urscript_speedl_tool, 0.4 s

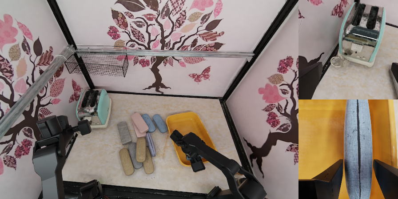R 261 799 246, 44 89 10, 22 1 -98, 35. L -376 568 307, -27 61 75, 94 0 34, 86. Camera 885, 0 77 64, 100 0 0

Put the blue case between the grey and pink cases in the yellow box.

speedl(in_tool([-0.018, -0.001, 0.037, 0.01, 0.00, 0.00]), a=5) # right
rq_move(196) # right
speedl(in_tool([0.000, 0.000, 0.000, 0.00, 0.00, 0.00]), a=5) # left
rq_move(0) # left
